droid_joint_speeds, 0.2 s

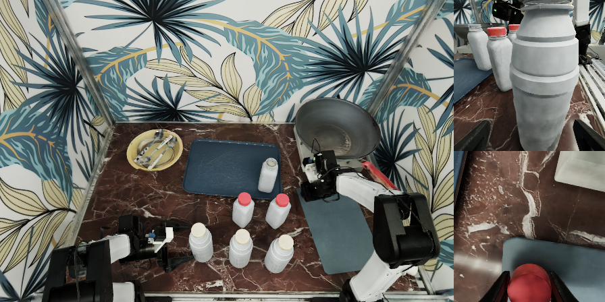R joints 6 100 59 -28 -2 -8, 370 -257 30, 32 8 -94, 25 -97 0, 41. L joints 10 78 15 -22 83 87, 166 164 90, 19 -97 -11, -98 -19 -1, 89. Camera -97 51 884, 61 -1 -79, 0 -100 1

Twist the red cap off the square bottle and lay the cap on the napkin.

[0.00, 0.01, -0.01, 0.01, 0.00, 0.00, 1.00, -0.38, 0.34, 0.16, 0.21, -0.01, -0.07, 0.02]
